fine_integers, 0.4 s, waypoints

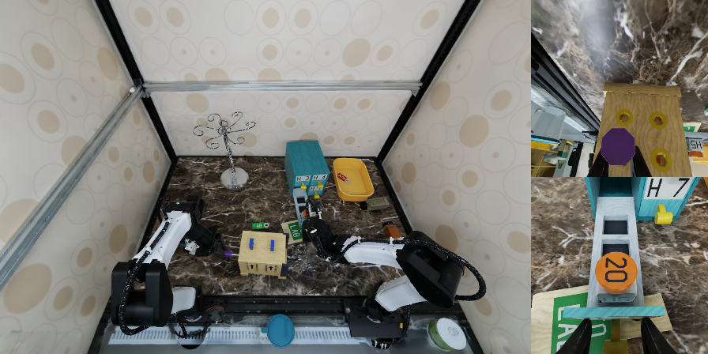R 299 -118 65, 78 7 -62, 9 -100 0, 42. L 161 217 119, -13 -51 -85, 99 -9 -10, 17. Camera -137 68 883, 65 0 -76, 0 -100 1
29949,-11778,6542,-27889,-1197,-13459,4236,16133,21661,11929,20201,18931,-6675,1746

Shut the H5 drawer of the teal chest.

36610,-9912,8209,-26139,-1246,-15398,4174,16129,21677,11913,20193,18945,-6678,0
